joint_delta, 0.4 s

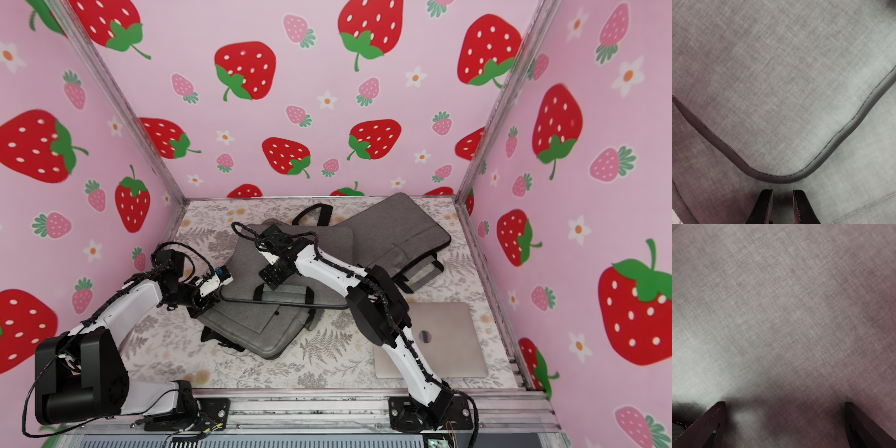R joints 48 129 109 -42 -1 -1, 369 107 81, 30 38 -87, 76 -65 -2, 85. L joints 9 82 49 -44 20 60, 278 288 64, 25 -32 -91, -81 -59 -1, 12. Camera -92 -88 879, 63 1 -78, 0 -100 -2

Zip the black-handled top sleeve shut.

R494510498489517504501 L523596603413521713496
